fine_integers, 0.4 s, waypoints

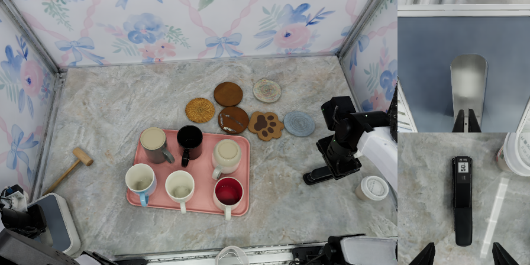R 242 -339 120, 2 -25 -97, -98 -20 3, 62. L 122 487 72, 0 -1 -100, 46 -89 1, 3. Camera -1 58 834, 46 -3 -89, -7 -100 0
24234,-33937,11979,22902,-18588,2608,6244,12173,48697,7166,30421,7360,-112,288

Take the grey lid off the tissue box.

24077,-33943,12323,22980,-18578,2838,6172,12266,48780,6391,30441,7520,-132,192
